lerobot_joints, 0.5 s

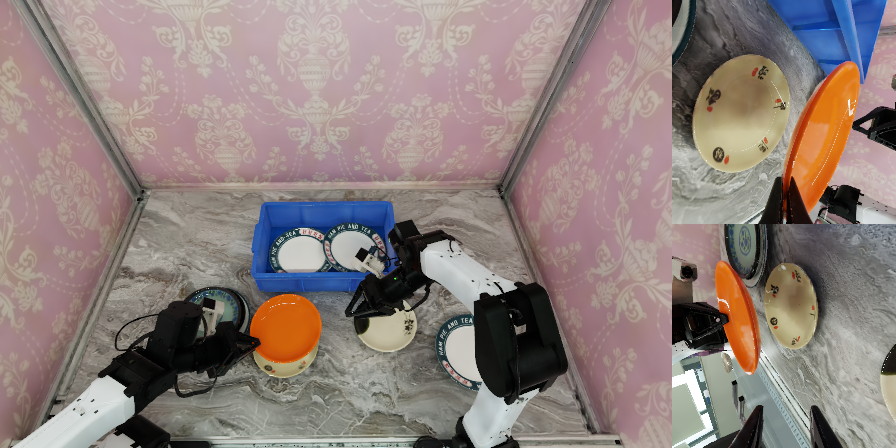R joints 17 99 70 -59 -52 -1, 253 -86 134, -23 75 -62, 22 -58 -79, 34. L joints -27 48 23 -17 25 -65, 196 124 113, 40 -69 -61, 26 -55 79, 4. Camera -118 -49 887, 63 0 -78, 0 -100 -1
{"right_j1.pos": 17.5, "right_j2.pos": 99.0, "right_j3.pos": 69.5, "right_j4.pos": -58.7, "right_j5.pos": -51.6, "right_j6.pos": -1.1, "right_grip.pos": 36, "left_j1.pos": -26.7, "left_j2.pos": 48.2, "left_j3.pos": 22.8, "left_j4.pos": -17.0, "left_j5.pos": 25.0, "left_j6.pos": -65.5, "left_grip.pos": 4}

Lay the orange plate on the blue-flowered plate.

{"right_j1.pos": 16.9, "right_j2.pos": 98.5, "right_j3.pos": 69.3, "right_j4.pos": -62.5, "right_j5.pos": -50.3, "right_j6.pos": -3.3, "right_grip.pos": 37, "left_j1.pos": 0.8, "left_j2.pos": 35.3, "left_j3.pos": 22.7, "left_j4.pos": -36.1, "left_j5.pos": 37.0, "left_j6.pos": -53.7, "left_grip.pos": 0}
